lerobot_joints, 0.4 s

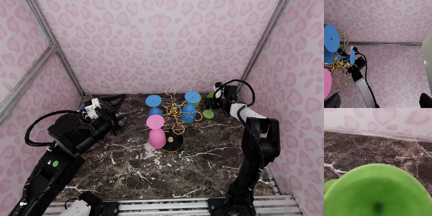R joints -6 112 80 -10 -10 -8, 541 -323 133, 74 10 -66, 13 -99 -1, 93. L joints -29 46 60 -14 11 -90, 251 129 439, 77 -64 -1, 1 0 100, 93. Camera -102 16 858, 64 -2 -77, -3 -100 0
{"right_j1.pos": -5.6, "right_j2.pos": 112.3, "right_j3.pos": 80.5, "right_j4.pos": -10.2, "right_j5.pos": -9.7, "right_j6.pos": -8.2, "right_grip.pos": 99, "left_j1.pos": -28.6, "left_j2.pos": 46.4, "left_j3.pos": 60.5, "left_j4.pos": -14.1, "left_j5.pos": 10.7, "left_j6.pos": -89.9, "left_grip.pos": 99}

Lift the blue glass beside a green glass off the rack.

{"right_j1.pos": -6.7, "right_j2.pos": 102.6, "right_j3.pos": 75.2, "right_j4.pos": -14.6, "right_j5.pos": -10.6, "right_j6.pos": -9.0, "right_grip.pos": 100, "left_j1.pos": -28.6, "left_j2.pos": 46.4, "left_j3.pos": 60.5, "left_j4.pos": -14.1, "left_j5.pos": 10.7, "left_j6.pos": -89.9, "left_grip.pos": 100}
